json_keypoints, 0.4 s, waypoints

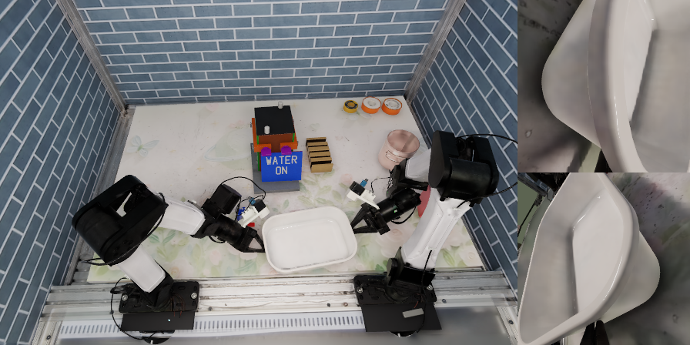R 159 -222 44, -30 85 -43, 71 -11 -70, 0. L 120 33 25, -26 -78 -57, -54 -38 75, 0. Camera -179 35 836, 57 0 -82, -3 -100 -2
{"right": {"points": [194.6, -324.0, 95.5, 151.9, -220.7, 50.8, 166.0, -222.9, 36.8]}, "left": {"points": [151.2, 126.4, 94.0, 114.7, 29.5, 32.6, 125.4, 37.1, 17.5]}}

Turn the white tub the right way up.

{"right": {"points": [183.1, -327.3, 98.8, 131.3, -230.4, 49.6, 144.9, -232.6, 35.1]}, "left": {"points": [162.3, 122.9, 107.1, 136.3, 20.5, 49.3, 149.4, 26.9, 35.6]}}
